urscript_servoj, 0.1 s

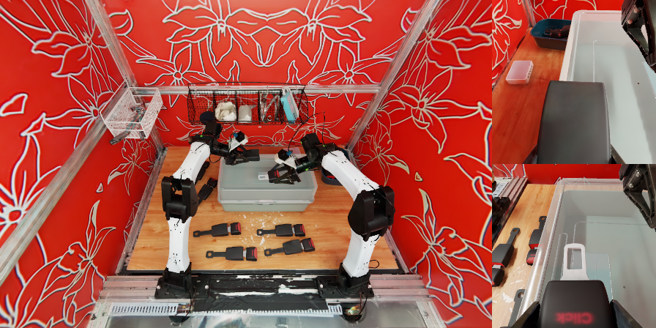R joints 16 110 100 -62 -58 -68, 360 -56 234, -7 86 -50, 100 8 0, 53. L joints -11 128 122 -54 59 58, 474 65 229, 9 -89 -44, -100 -9 -2, 48. Camera -129 66 887, 65 0 -76, 0 -100 0
servoj([0.2817, 1.9205, 1.7446, -1.0761, -1.0209, -1.1911]) # right
rq_move(118) # right
servoj([-0.1971, 2.2280, 2.1321, -0.9460, 1.0292, 1.0067]) # left
rq_move(130) # left

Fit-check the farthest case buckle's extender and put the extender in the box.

servoj([0.2817, 1.9208, 1.7435, -1.0751, -1.0239, -1.1906]) # right
rq_move(224) # right
servoj([-0.1974, 2.2237, 2.1469, -0.9504, 1.0408, 1.0094]) # left
rq_move(244) # left
